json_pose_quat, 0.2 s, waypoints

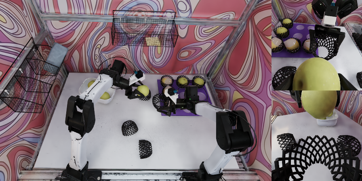R 370 -106 146, 20 92 -33, 97 -23 -7, 89. L 405 6 218, -5 -89 -45, -100 1 9, 72. Camera -121 54 886, 62 -2 -78, 1 -100 3
{"right": {"position": [0.370, -0.106, 0.146], "rotation": [0.381, -0.651, -0.489, -0.438], "gripper": 0.089}, "left": {"position": [0.405, 0.006, 0.218], "rotation": [0.401, 0.615, -0.588, 0.340], "gripper": 0.072}}

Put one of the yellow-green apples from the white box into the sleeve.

{"right": {"position": [0.378, -0.107, 0.153], "rotation": [0.379, -0.632, -0.496, -0.459], "gripper": 0.078}, "left": {"position": [0.396, -0.006, 0.240], "rotation": [0.421, 0.566, -0.609, 0.363], "gripper": 0.070}}
